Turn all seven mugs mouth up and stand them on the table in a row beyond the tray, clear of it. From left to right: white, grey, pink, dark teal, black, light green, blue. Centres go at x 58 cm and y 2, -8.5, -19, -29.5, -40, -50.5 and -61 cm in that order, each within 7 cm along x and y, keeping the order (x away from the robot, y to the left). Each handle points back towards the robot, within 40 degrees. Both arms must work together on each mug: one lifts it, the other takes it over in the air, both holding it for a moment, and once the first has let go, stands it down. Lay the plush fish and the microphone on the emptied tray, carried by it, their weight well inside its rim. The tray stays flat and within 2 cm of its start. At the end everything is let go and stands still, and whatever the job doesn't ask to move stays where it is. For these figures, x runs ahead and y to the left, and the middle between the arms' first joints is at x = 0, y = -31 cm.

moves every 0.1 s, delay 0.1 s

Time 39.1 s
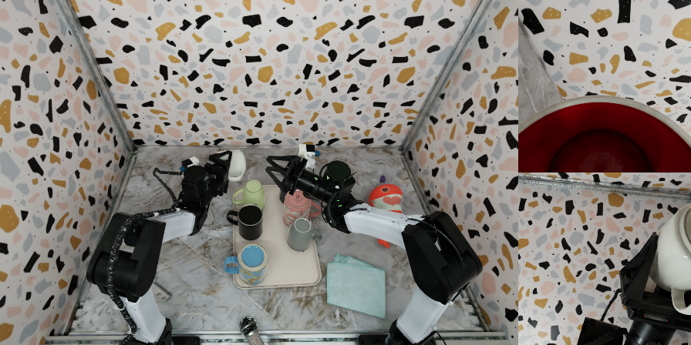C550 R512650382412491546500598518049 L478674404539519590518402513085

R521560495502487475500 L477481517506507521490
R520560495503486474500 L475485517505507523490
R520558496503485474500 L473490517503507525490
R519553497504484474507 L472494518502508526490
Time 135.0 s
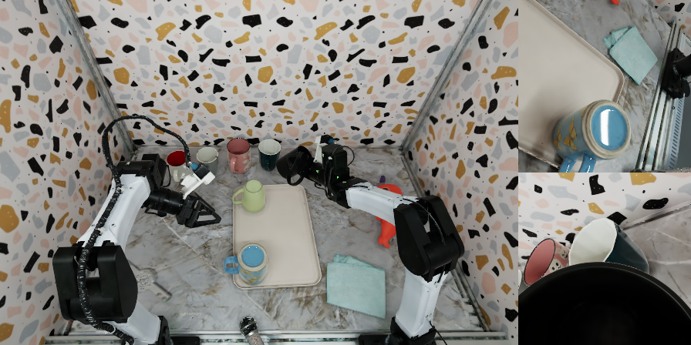C550 R536682414454544577581556516081 L477666347584554501534447422061

R511512524500487473490 L499528482515514510500
R512514523500487473490 L499528483515514510500
R512515522500487473490 L498528484515513510500
R511517521499487473490 L498529484514513509500
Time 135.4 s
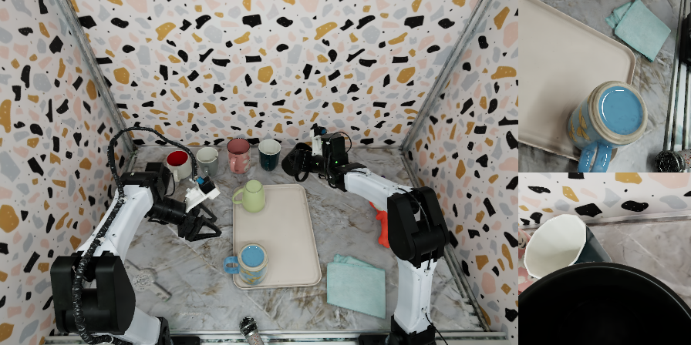C550 R539687421457555572590536525081 L477671343581559500528462412062

R510519520499488473490 L498528484514513509500
R510520520499489474490 L498527485513513509500
R509522518499491476490 L498526485513512509500
R508523518498492479490 L498526485512511509500
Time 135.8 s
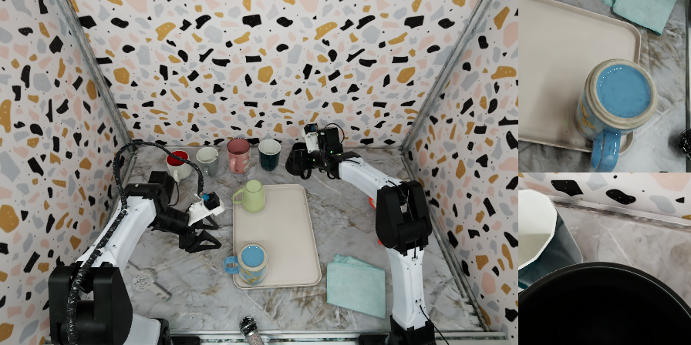C550 R541695429464566566591511539081 L478678339577564501518480404062

R506523516499495485490 L497524486511510508500
R503520513499498491490 L497521489508508508500
R502515510499500495490 L497518491506507507500
R501506509 L497516492504505506500
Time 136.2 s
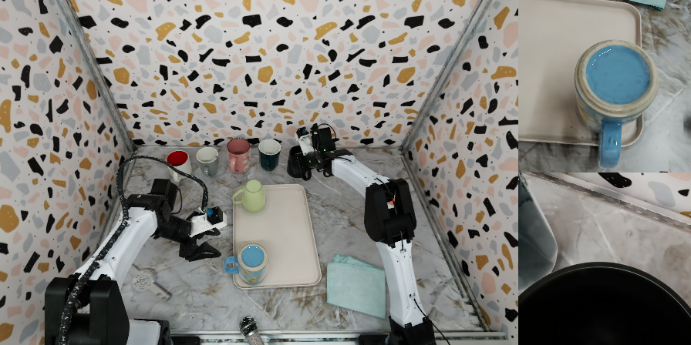C550 R541705433469572562590501543081 L478682336574567503510493401062

R501501507 L497515492502504505500
R501498505 L497514491501504505500
R500498505 L498514491500503505500
R500501505 L498514491499503505500
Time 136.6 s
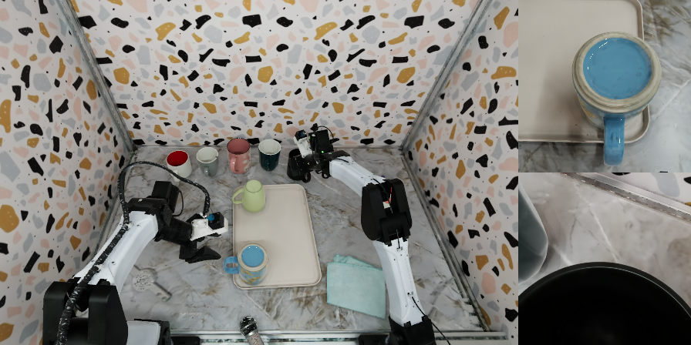C550 R542708434469572562590501544081 L478683336573568504507498400062

R500504505 L497514491499503504500
R501505504 L497513491499503504500
R501506503 L497513491499502504500
R501506502 L497511492498502504500
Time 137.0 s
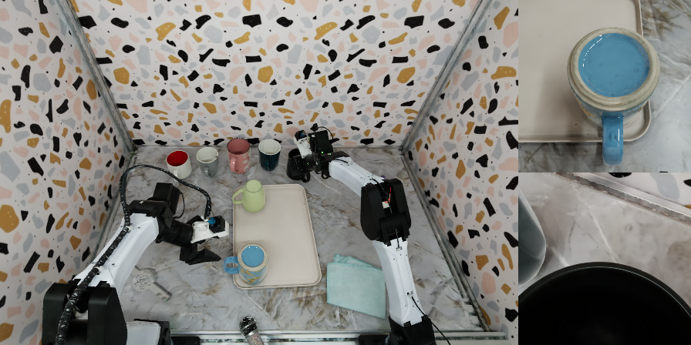C550 R541708434469571563590500544081 L478684335572569504505500400062

R501505501 L497510492497501504500
R502505501 L497510493497501504500
R502505500 L498510493496501503500
R502505500 L498509493496501503500
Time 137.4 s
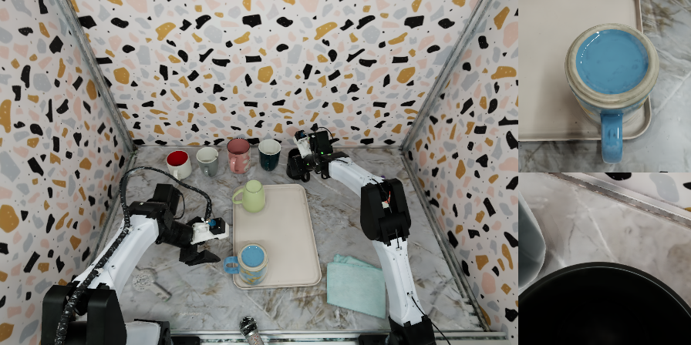C550 R541708435469571564590500544081 L478685335571570504504501400062

R502505500 L498507495497500502500
R501505499 L499505496497500501500
R501505499 L499503497
R501505499 L500501498
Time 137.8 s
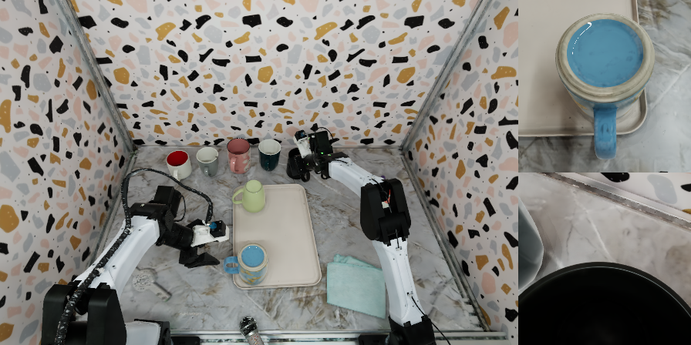C550 R541708435469570564590500543081 L477687334570572502504500400062

R501505498
R501505498
R501505498
R501505498
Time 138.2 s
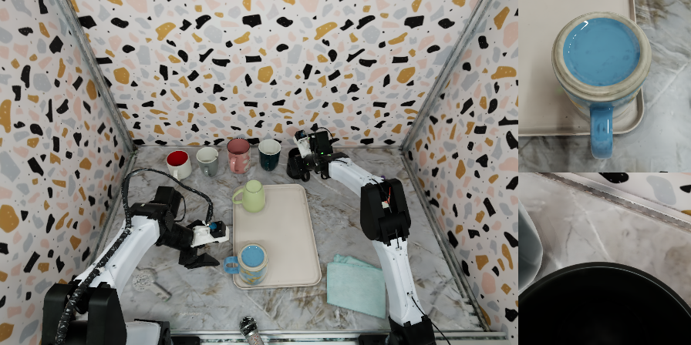C550 R541708435470570565590499543081 L477687333570572502504499400062

R501505498
R501505498
R500505498
R500504498
R500504498
R500504498
R501504498
R500504498
R500504498
R500504498
R500504498
R500504498
R500504498499500500515 L505508500
R501504498499500500515 L510517500502501499500
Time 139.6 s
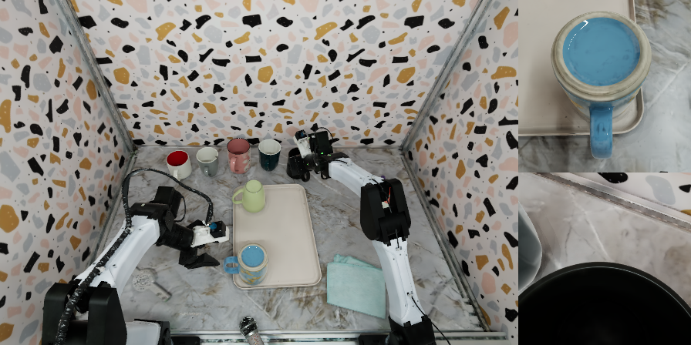C550 R541708435470570565590500543081 L477687333570572502504499400062

R501504498499500500514 L514525500
L516526504503500499500
R499494501 L511516509504499499500
R499492502 L510514511505498499500
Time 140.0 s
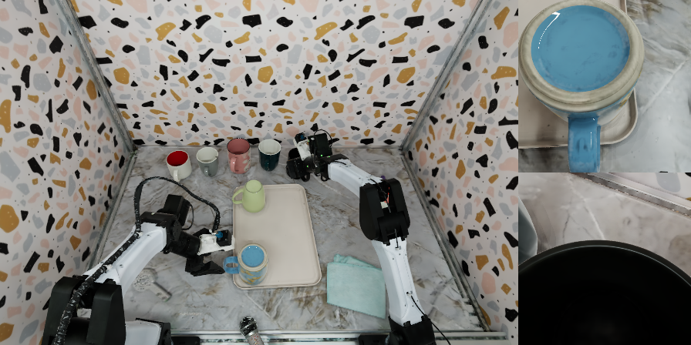C550 R542711435470572563591500543094 L481696331570571498501497400062

R500492502 L510513511505498500500
R499492502 L510515507503499500500
R499492502 L507511507503499500500
R500493502 L505509509503498500500
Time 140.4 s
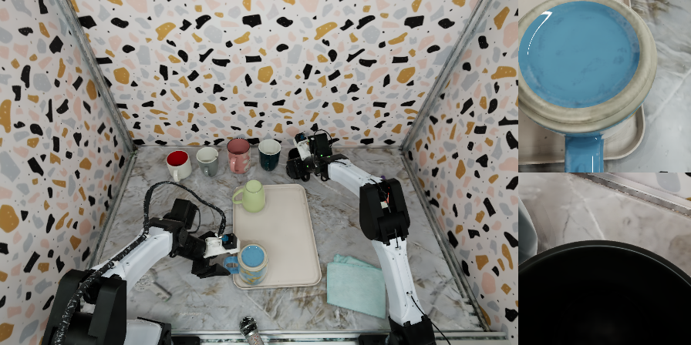C550 R542711435470572563591500543094 L484700331571571499501498400062

R500493501 L505509508503498501500
R499493501 L505510506503499501500
R499493501 L505510506503499501500
R500493501 L504510506503498501500
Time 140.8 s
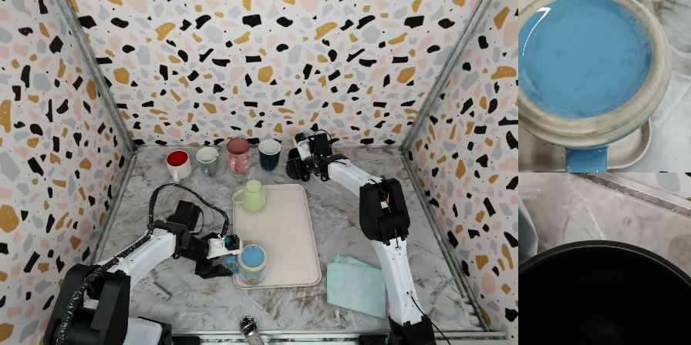C550 R542711435470572563591500543094 L485702332571570500501498400062

R500493501 L504509507503498501500
R499493501 L503508506503499501500
R499494501 L502505507503499501500
R499494501 L501503506503499501500
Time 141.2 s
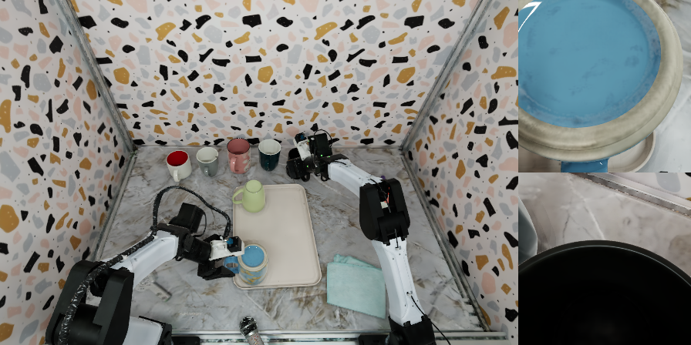C550 R542711435470572563591500543094 L487704332571570500502499400062

R500494501 L500502505503499501500
R500494501 L500502504
R500494501 L500502504
R500494501 L500501503
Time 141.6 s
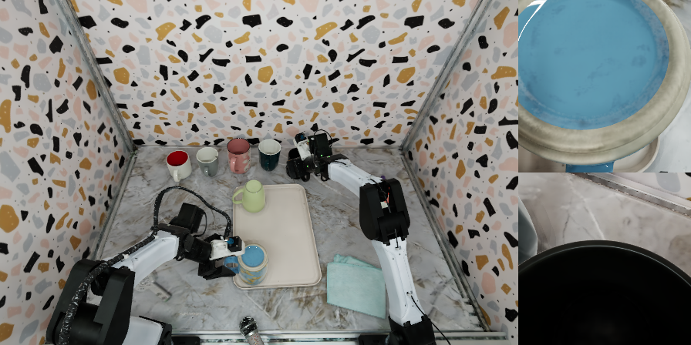C550 R542711435470572563591500543094 L487704333571570501502500400062

R500495501 L500500503501499501460
R500496501 L500500501500499501460
R500498501 L500500501500500500460
L500499500500500500477
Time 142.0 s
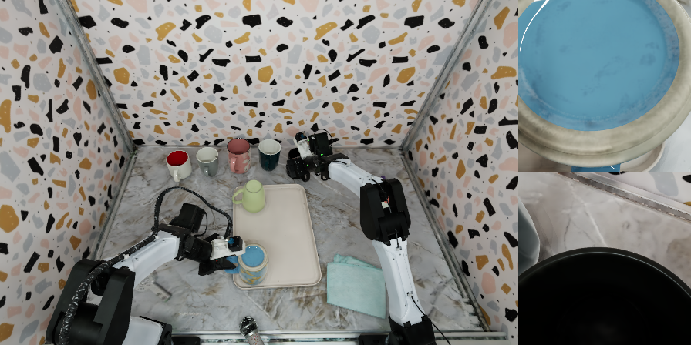C550 R542710435470571564590500543094 L487705333570571502503500400019

L500499500500500500483
L500499500500500500483
L500499500501500500483
hold
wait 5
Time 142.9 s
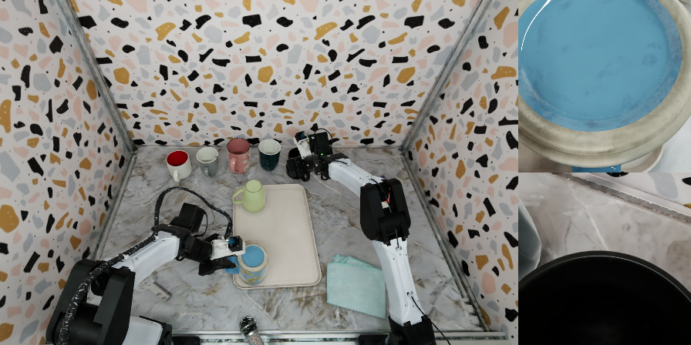C550 R542710435470571564590500543094 L487705333570571503503501400018

hold
R503493494 L500487500
R505485488 L500475501
R508479483 L500461501
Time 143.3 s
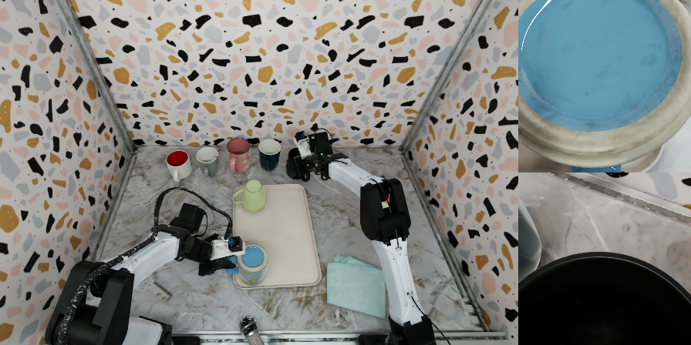C550 R542709435470571564590500543094 L486704333569572503503501400018

R509478480 L503448503
R509484481 L507441505502502495490
R510491477496500501500 L511439506499500492490
R512496473494501503500 L513440505495498490490
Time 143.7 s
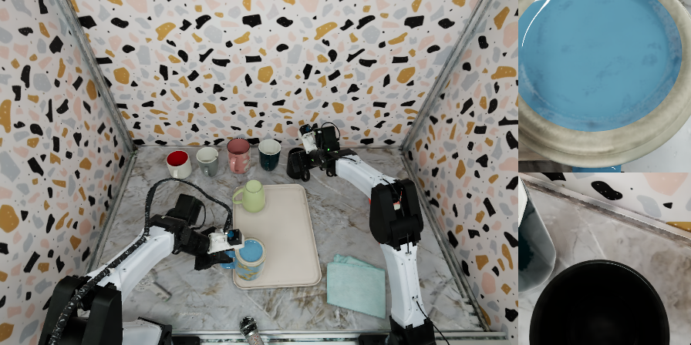C550 R544696431469567567591500542094 L485692334566575504505502400018

R515497470493502506500 L517444508491495486490
R515493470493503510500 L522447510489492483490
R515491471494504514500 L527452513486490479490
R513491472494504517500 L531456516484489477490
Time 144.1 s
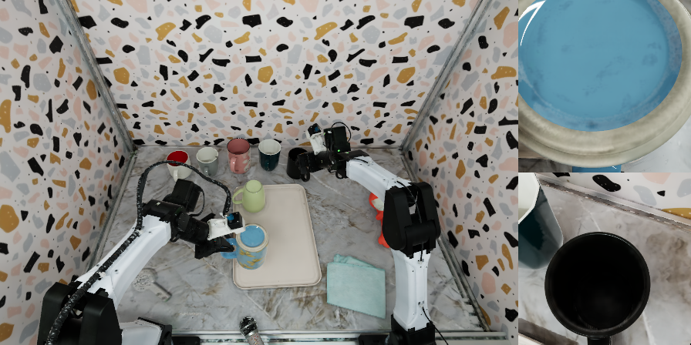C550 R549691423465567565591508540094 L487682337569572505514494401018

R512492473495505519500 L534458520483488474490
R510492474495505521500 L537457526484488472490
R510492474495505523500 L539456530486487471490
R509491474495505524500 L540455533488487471490
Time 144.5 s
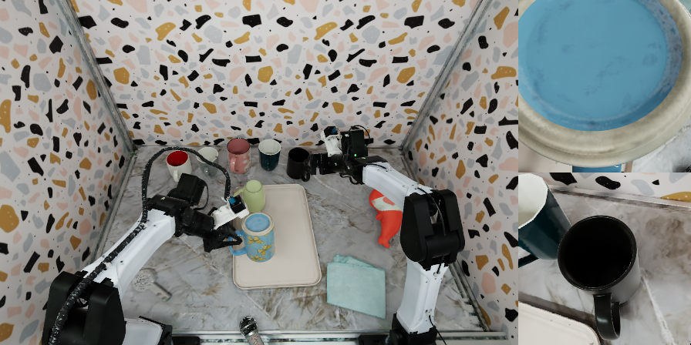C550 R554685415457563565590526534094 L493680341577564504530471409018

R509491475496505525500 L540456535489488470490
R508491475496505526500 L539458536489488470490
R508492475496505527500 L538464536488489470490
R508492476495505527500 L537467534488489471490
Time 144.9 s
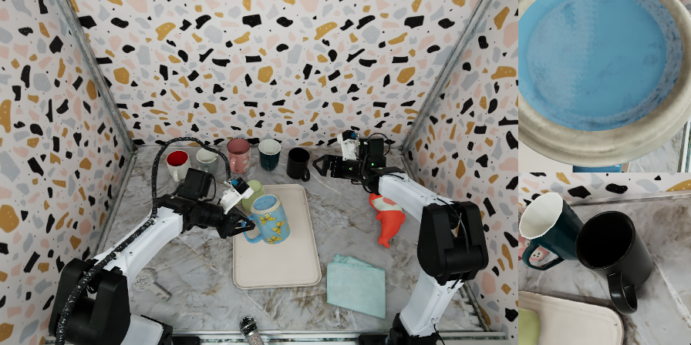C550 R559680407448553567584548527094 L502676351585551512540451423018

R507491476495505528500 L536467534490490472490
R506491476495505528500 L536464535492490472490
R505492476495505528500 L535461537494490472490
R505492476495505528500 L534461538495489472490
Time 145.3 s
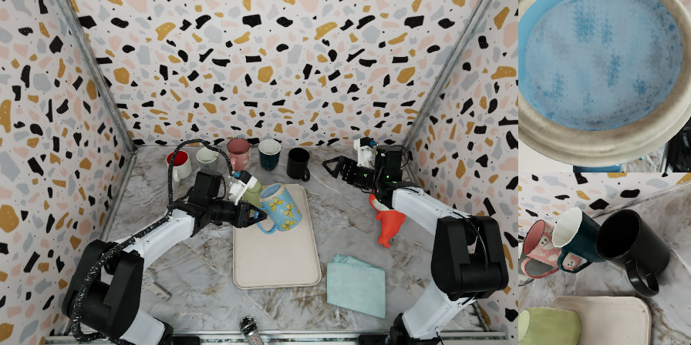C550 R563676400442541570570568519094 L510678359590540518542430443018

R504492477496505528500 L533461538496488473490
R504493478496505528500 L531461539497486474490
R502493479496505527500 L530459540498485474490
R502493480496505527500 L528458541498484474490
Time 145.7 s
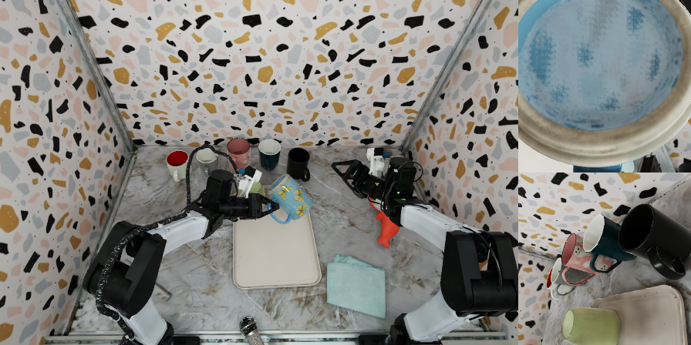C550 R566672393438528573551585511094 L519679367592530525538414465018

R500493481496505526500 L527456541499483474490
R499494483496505526500 L526452542500483474490
R495495485496506525500 L526445542502482473490
R496498490497504518500 L519438536509487476490
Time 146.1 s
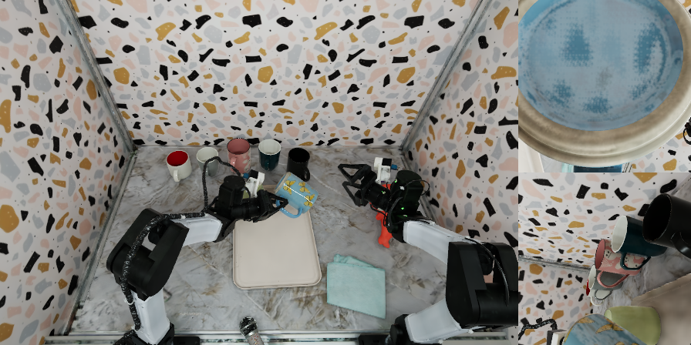C550 R566669387437515576530595506094 L526685373589527536532406491018

R497500494498503511500 L512434528515491480490
R496501495499503510500 L512434528515491480490
R495505494498503509500 L512436527516492481490
R492509492497504510500 L516439528514491480490
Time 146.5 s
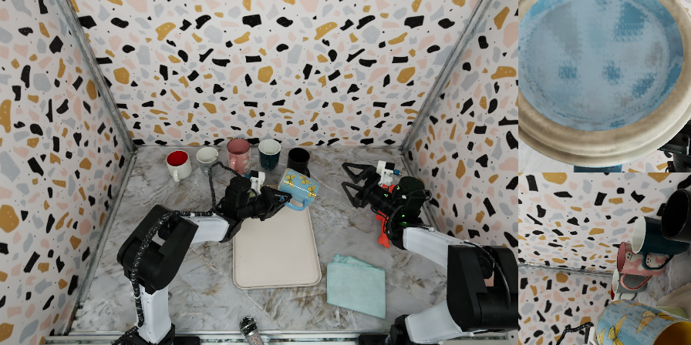C550 R566666386437508578519598505094 L529684378587523544526403500018

R491509493496504510500 L516441526513491480490
R491508494497504510500 L515441526512491480490
R494507495497504509500 L513439524514492481490
R495507496498504508500 L512437524515492481490
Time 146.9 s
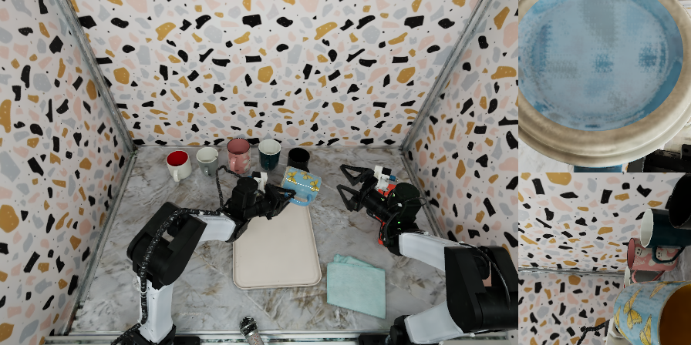C550 R563666384438504579510599503094 L532685381584522549520403510018

R494509496497504507500 L511436523516493481490
R493510496497504507500 L512436523516493481490
R493512496497504507500 L512436522516493481490
R495513497497504506500 L511437520516494482490
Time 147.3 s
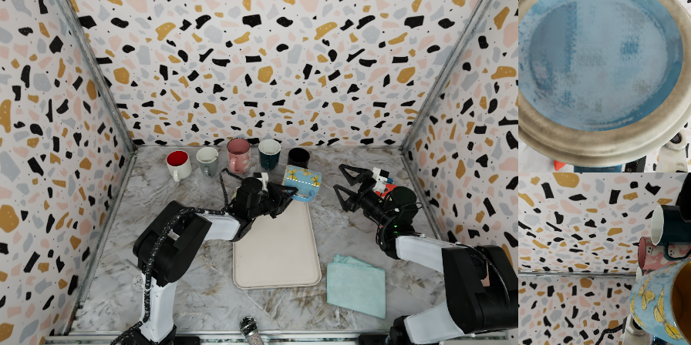C550 R561665383440500580503600503094 L534685384581521554515402516018

R497513498497503504500 L509436518518495484490
R499515499497503502500 L507436516519497485490
R500517499496502501500 L506435515520498485490
R499518499496502500500 L506436514521498486490
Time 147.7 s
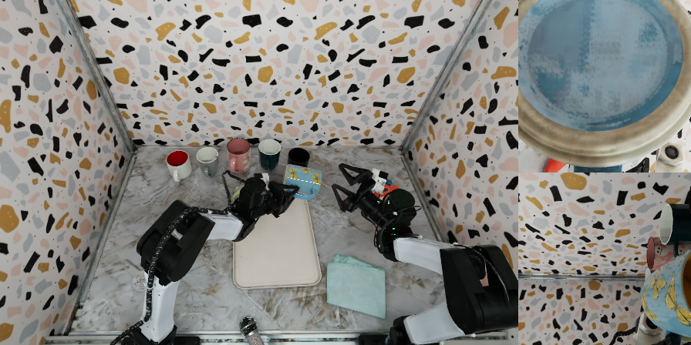C550 R560663383441497581500600504094 L534685385580521556512403519018

R499519499496501500500 L506437513521499486490
R499517500496501500500 L506437513521499487490
R500512500497501500500 L505439511520499487490
R500504500 L503447508518499488490
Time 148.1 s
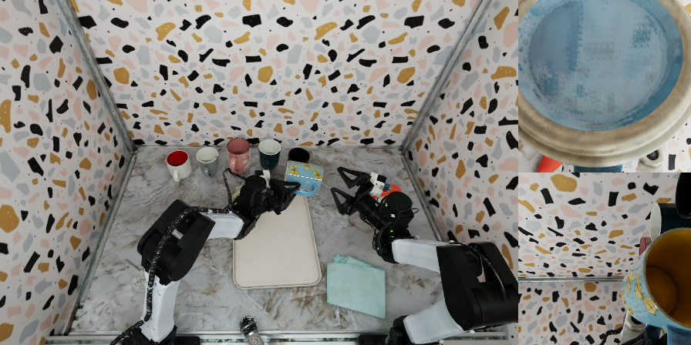C550 R560668383442501581500600499094 L536680388580515557508401514018

L501460504515499491490
L500471501511500493490
L499478501509500495490
L499482500507500496490
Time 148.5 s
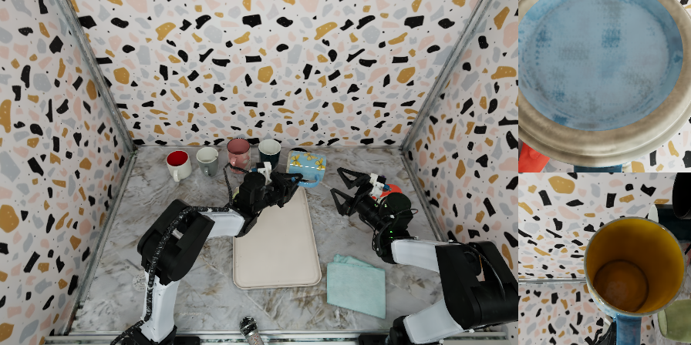C550 R560668383442500582500600500094 L536673389581506559503400506018

L499486500506500497490
L500491500504500498490
L500495500
hold
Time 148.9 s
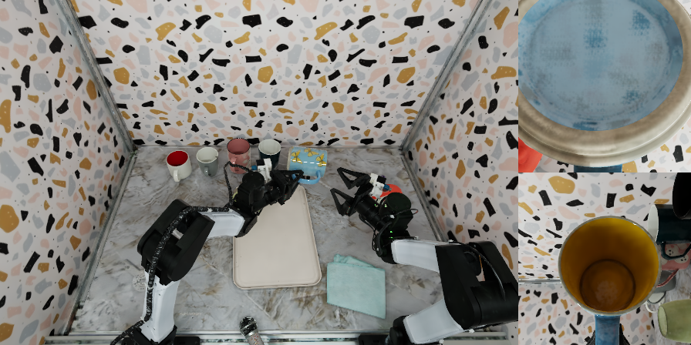C550 R560668383442500582500600500094 L536670389581500559500400501018

hold
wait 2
R493501508
R486501515
R481499523
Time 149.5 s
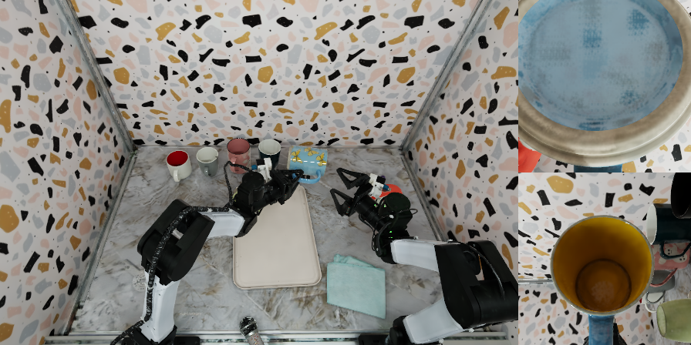C550 R558671384441502581500600498094 L536670389581500559500400500018

R481492528
R484489530503502501500
R485490530502503501500
R486492528
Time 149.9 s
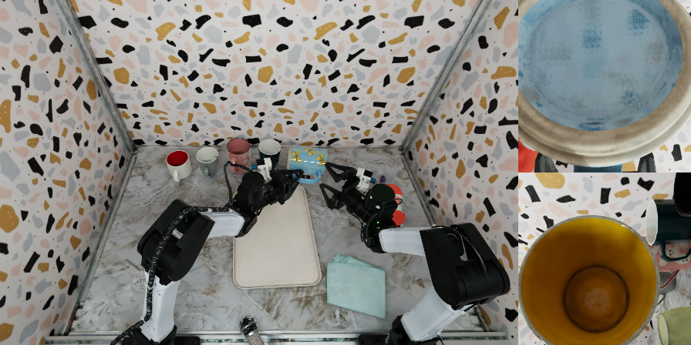C550 R552670392441501581500600499094 L536670389581500559500400500018

R488494525
R491496522
R495498515
R495498513
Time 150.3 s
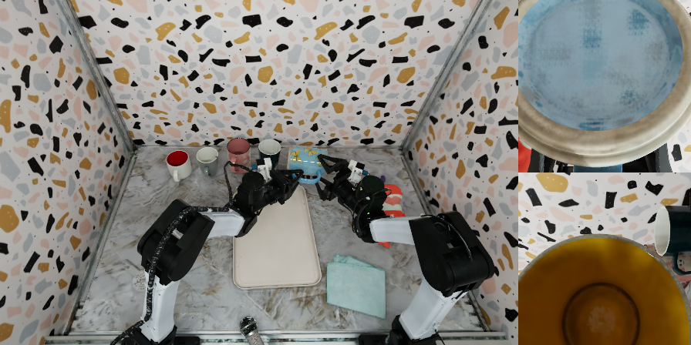C550 R548669397442500581500600500094 L536669389581500559500400500018

R495497512
R494496513
R494497513
R495497512
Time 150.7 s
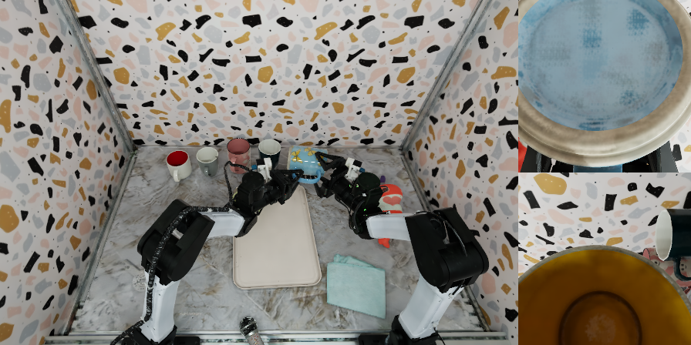C550 R547669400442500581500600500094 L536670389581500559500400500018

R494498512
R495497510
R497497508
R498497506
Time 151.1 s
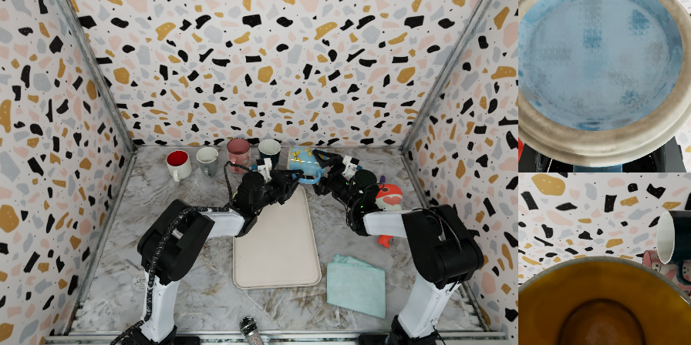C550 R545669402442500581500600500094 L536670389581501559500400501018

R499497505
R499497505
R499497505
R499498504
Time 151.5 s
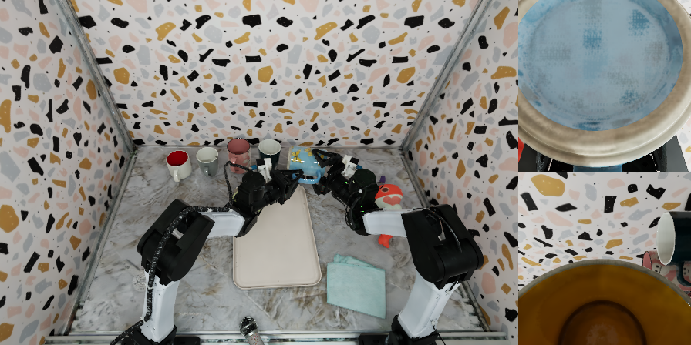C550 R545669403442500582500600500094 L536670389581501559500400501018

R500500503
R500501501
hold
hold
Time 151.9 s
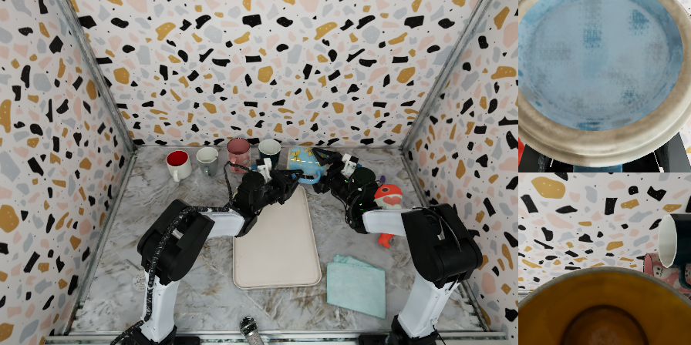C550 R545669403443501582500600499094 L536670389581501559500400501018

R500499500500500500460
R500499500501500500460
R500498500501499500460
R500498500501499500460
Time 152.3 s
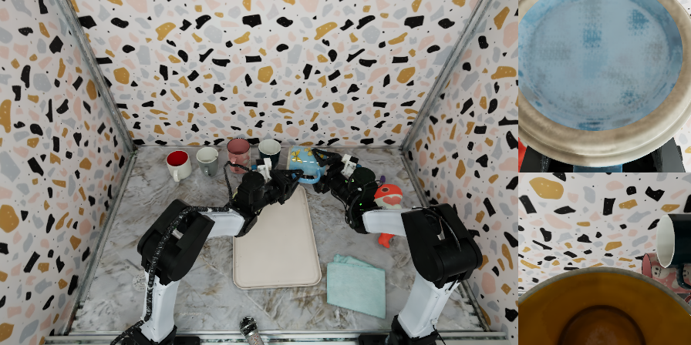C550 R545669403443501582500600498087 L536670389581501559500400501018

R499498500501499500460
R500498500
R500498500
hold
R500498500
hold
R499498499
R499498499
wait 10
L500500500500500500535
L500500499500500500535
L500502499499500501527
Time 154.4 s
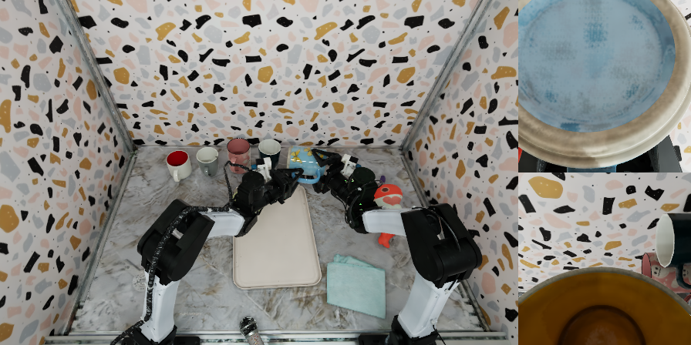C550 R545671403442503581501600497087 L536667390580497559498400497051

R501494500 L499512499496500503500
R501494500 L499512499496500503500
R501494500 L499512499496500502500
R504494502 L492512493496500503500
R508494505 L485512488496500503500
R512495507502501498490 L476513481496500503500
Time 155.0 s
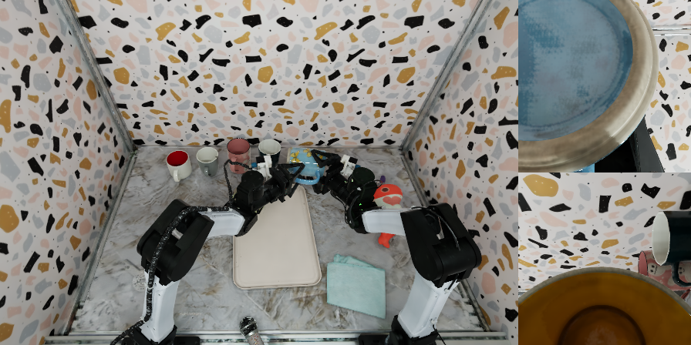C550 R544671403441503581501600497087 L535667388581497559499400497052

R516495510502501495490 L471513478496501502500
R522496514501501491490 L469514482499502504500
R524495516501501487490 L470513485502504506500
R525495516502501484490 L472513489506507510500
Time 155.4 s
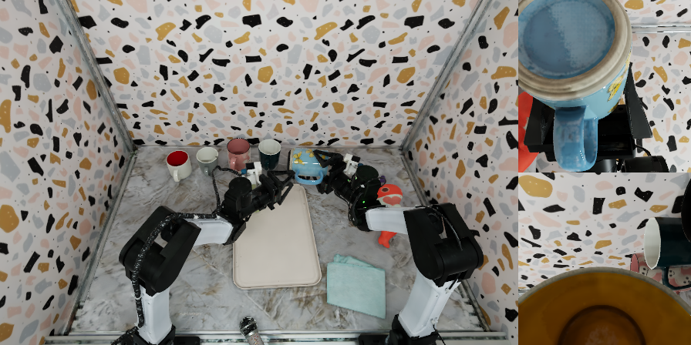C550 R548672405441507581506600496087 L527667383581499559501400498052

R524494514502499481490 L474518490507510513500
R524494513501498479490 L477522492509512517500
R525494512501497477490 L479528491509514520500
R526493511501497476490 L481532492509516522500
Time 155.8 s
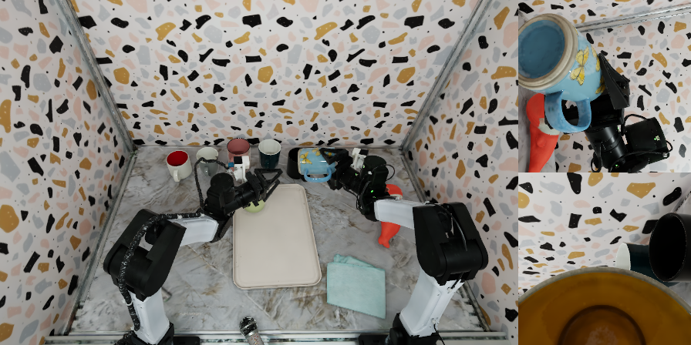C550 R557675410444520580527596495087 L517665382585500552511402482052

R527494510501497474490 L481533493509516523500
R527496509500496473490 L482531495510517523500
R528497509500496472490 L483526497511517522500
R529500509499496472490 L484525498512517522500
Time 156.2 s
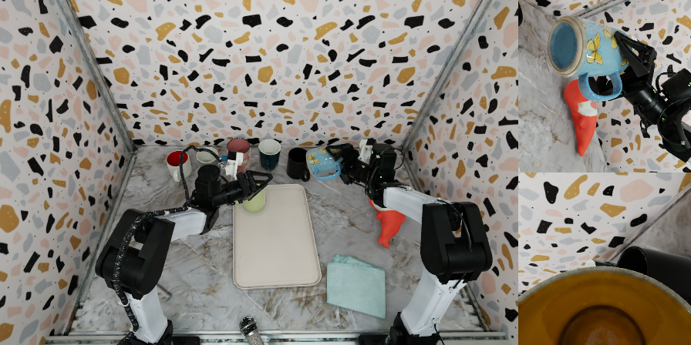C550 R565675414448534578551586496087 L510670383590511542527410465052

R530505510498497471490 L484527498511517522500
R531511510496498471490 L484531497510517521506
R532517510495498470490 L484535497508517521506
R533519509494498470490 L484540497507517521505
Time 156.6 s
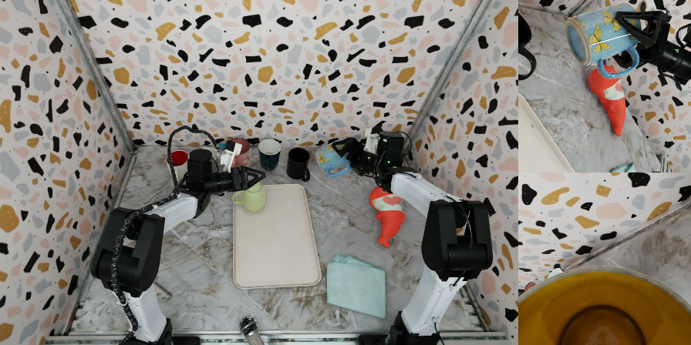C550 R573676418457547577573569499087 L504668386592521534537427443058

R535518509494499470490 L484545497505517521500
R534515509495499471490 L484549496504516520500
R534513509496499471490 L483549494504516520500
R534513510496499472490 L482547494504517519500
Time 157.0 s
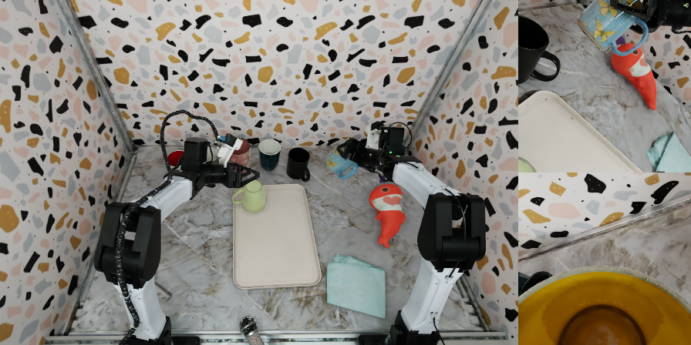C550 R582681422470560574589545500087 L499672390590533527542447426059

R533514510496499473490 L481544494504518519500
R533515511496500475490 L479544493503518518500
R532515511496500476490 L477544491502518518500
R530516512497500478490 L475545490501518518500
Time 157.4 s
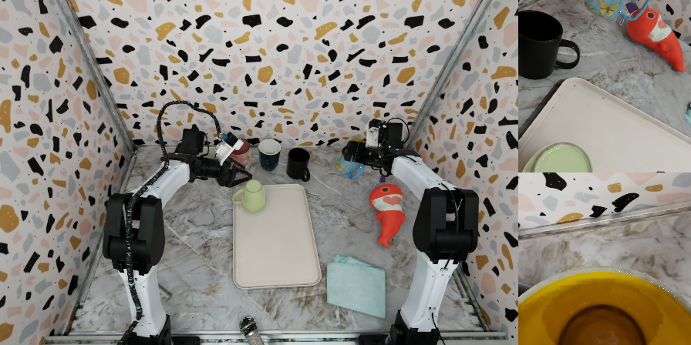C550 R589686426483567572597522502087 L494675394587544521536469412059

R528516512497500480490 L474545490501518519500
R525517513498501483490 L473545489501518519500
R522518515498501486490 L474544487500518519500
R517518515499502490490 L476542485498516517500
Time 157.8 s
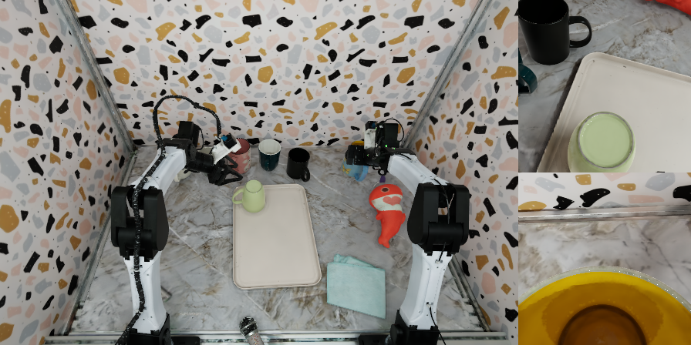C550 R594694430493571570600505504087 L486679398581556516525491404059

R513515515500502494490 L479539484495514515500
R511511514501503496490 L482537483493511512500
R509502513503503498490 L486534483490508509500
R508498511504503498490 L488533483489506508500
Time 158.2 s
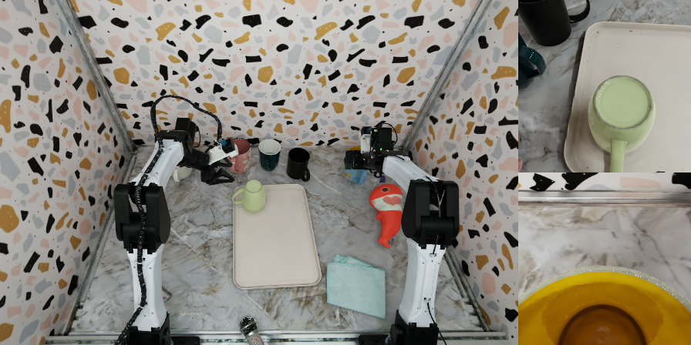C550 R596703433496574568600501504087 L482682399576564513513504401059

R508496509504502499490 L490531484488505507500
R508497508504502499490 L490530485488504506500
R507501506503502499490 L491530485487503505500
R507504504 L490530485486503505500
